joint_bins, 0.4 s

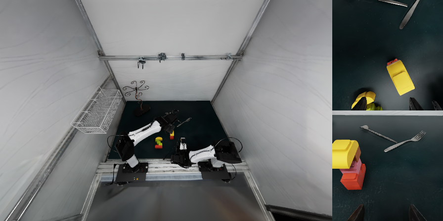R joints 85 93 36 -23 66 79, 173 -75 70, 92 0 -40, 0 -100 -1, 55. L joints -50 94 80 -53 -9 -22, 269 30 158, 36 -19 -91, -44 -90 1, 55. Camera -133 65 886, 64 -1 -77, -2 -100 0

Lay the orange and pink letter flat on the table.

128 128 128 128 128 128 148 141 95 76 186 157 180 255
